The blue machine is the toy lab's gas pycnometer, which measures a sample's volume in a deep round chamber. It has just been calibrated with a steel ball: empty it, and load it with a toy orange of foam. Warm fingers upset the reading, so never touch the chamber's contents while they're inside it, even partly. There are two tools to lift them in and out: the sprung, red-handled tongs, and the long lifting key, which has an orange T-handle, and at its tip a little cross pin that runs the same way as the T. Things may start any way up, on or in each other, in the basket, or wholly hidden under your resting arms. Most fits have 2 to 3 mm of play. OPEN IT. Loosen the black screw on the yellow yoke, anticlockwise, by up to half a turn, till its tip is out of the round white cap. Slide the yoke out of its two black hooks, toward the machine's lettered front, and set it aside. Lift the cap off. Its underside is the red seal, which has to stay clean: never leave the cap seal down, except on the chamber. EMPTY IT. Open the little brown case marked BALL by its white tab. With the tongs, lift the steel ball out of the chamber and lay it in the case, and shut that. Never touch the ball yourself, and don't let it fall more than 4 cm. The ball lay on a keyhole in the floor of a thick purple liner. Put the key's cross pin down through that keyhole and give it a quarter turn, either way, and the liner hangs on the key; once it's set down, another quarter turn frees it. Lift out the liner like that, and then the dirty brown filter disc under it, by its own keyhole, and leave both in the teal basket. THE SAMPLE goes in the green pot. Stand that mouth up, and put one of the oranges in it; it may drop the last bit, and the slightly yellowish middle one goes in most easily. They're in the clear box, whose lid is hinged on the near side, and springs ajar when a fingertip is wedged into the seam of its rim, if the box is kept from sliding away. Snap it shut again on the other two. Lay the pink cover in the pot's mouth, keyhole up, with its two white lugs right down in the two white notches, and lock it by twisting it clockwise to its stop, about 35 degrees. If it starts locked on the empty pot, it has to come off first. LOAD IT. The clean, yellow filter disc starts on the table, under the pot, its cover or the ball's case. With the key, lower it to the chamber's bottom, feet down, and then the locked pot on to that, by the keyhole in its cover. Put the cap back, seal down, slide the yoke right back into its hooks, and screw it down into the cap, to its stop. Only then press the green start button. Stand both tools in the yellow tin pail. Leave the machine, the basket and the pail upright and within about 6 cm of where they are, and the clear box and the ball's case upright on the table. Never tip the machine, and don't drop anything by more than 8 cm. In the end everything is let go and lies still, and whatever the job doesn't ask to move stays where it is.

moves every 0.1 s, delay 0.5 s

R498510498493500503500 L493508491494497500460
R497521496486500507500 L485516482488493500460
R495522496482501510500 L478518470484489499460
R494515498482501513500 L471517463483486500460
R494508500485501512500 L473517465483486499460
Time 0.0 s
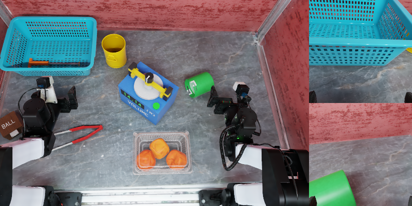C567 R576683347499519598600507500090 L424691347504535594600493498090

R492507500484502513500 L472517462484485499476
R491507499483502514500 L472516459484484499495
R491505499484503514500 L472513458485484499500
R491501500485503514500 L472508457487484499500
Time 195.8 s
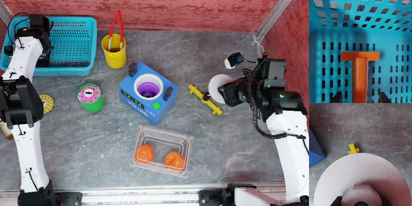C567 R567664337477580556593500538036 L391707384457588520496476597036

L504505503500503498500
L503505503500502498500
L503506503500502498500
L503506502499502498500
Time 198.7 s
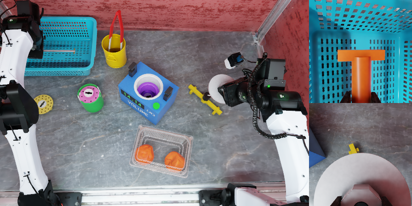C567 R567664337477580556593500538036 L393686384461586531498465594018

L495470495505499503490
L496471497505499503490
L496479498504499502490
L497491498
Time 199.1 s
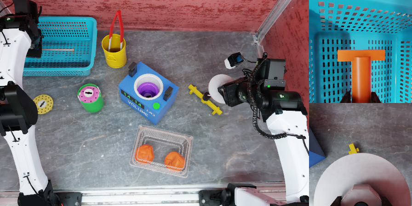C567 R567664337477580556593500538036 L393685384461587531498465594018

L497500499
L498503499
L499504499
L499504499
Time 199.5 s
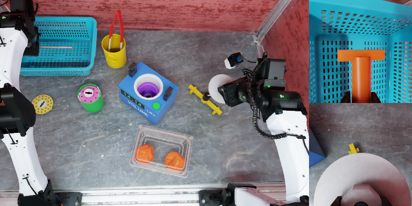C567 R567664337477580556593500538036 L393677383460585535498461592018

L500504500
L500503500
hold
hold
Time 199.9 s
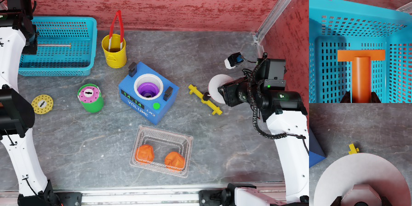C567 R567664337477580556593500538036 L392676383459584536498460592018

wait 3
L505497494498505501490
L509492487497510502490
L513484475495516503490
L516471470497520503490
L516467476500519502490
L518471476500520501490
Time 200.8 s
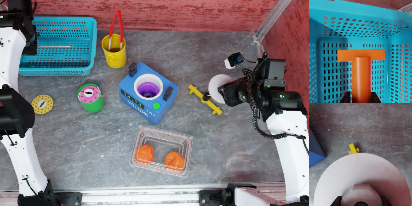C567 R567664337477580556593500538036 L392678382459585534498462592018

L520481474498522501490
L520491477496520500490
L523492476496522501490
L525491476497525501490
